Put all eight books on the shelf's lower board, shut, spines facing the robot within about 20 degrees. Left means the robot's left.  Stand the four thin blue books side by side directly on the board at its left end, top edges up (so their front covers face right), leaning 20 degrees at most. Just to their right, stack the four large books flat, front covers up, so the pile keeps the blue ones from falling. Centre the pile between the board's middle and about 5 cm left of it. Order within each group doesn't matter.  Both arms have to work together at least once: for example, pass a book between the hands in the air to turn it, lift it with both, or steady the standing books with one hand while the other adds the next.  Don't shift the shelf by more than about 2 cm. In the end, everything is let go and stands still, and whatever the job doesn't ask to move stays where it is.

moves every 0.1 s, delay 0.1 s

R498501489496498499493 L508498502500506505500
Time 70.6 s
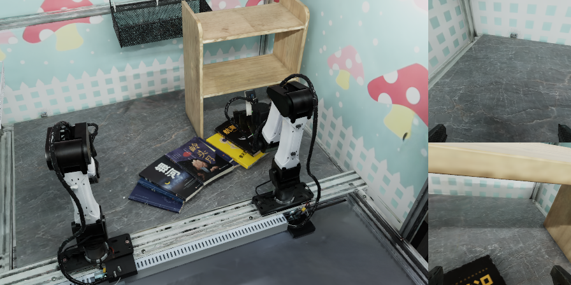C541 R536722559484514598597485518092 L377728504438530573577503564093

R497502478491495498493 L515496504499512510500
R493502469488493497491 L522493506500518514493
R488507466485492497494 L526487510501521517493
R482522463480491495491 L528482512503523518492
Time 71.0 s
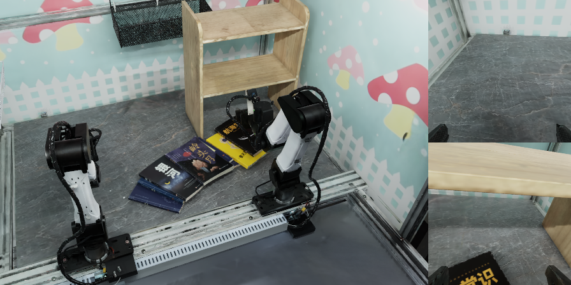C541 R536717553482515597597485521082 L380730503443529577582511556088

R483533461476492494493 L529479513504523519495
R484532461476493493491 L529480512505523519494
R487528462477494494494 L530480512505524520500
R487520464479495494491 L531481511505524520494
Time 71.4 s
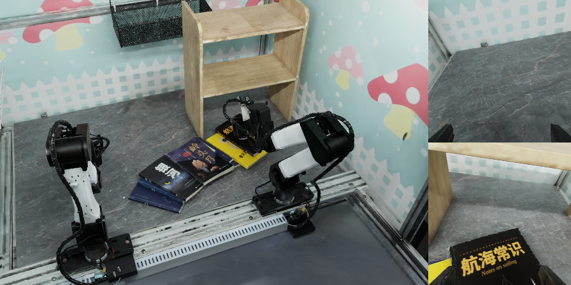C541 R528721541471532590592485535070 L387729505457523587589525538079

R488513465481495495494 L531480511505524520500
R488509464482495496491 L531480510506524520494
R491508463482496496494 L531482509506524520500
R492506463482496496491 L532484508506524520495
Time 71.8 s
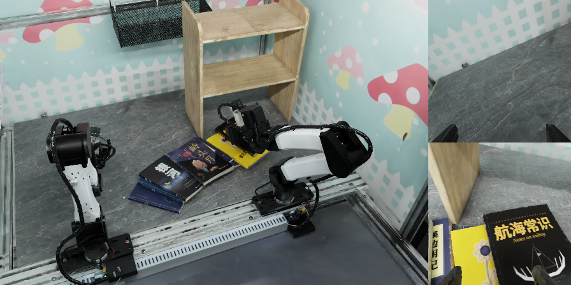C541 R522725529464548580587488547059 L395727508474517595590539517072

R493505463483497496494 L532485507506524520500
R494503462483497496495 L532485506506524520494
R495502461484497496500 L531486505506524520500
R497500461484497496500 L531487505507523520494
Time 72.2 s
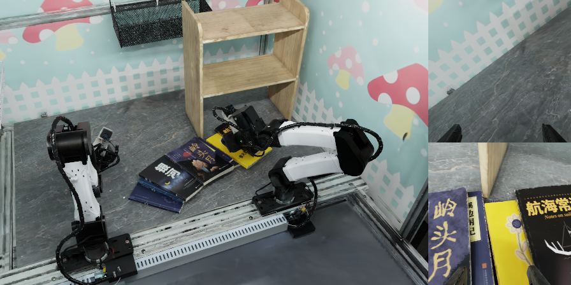C541 R517727517459562567582492557051 L404726510494514599584554497065

R498500461485497496500 L530488506507523520500
R498500462485498496500 L530488507508523520494
R498501462485498496500 L530486507509524520500
R498503463485498496500 L530488507509524519495
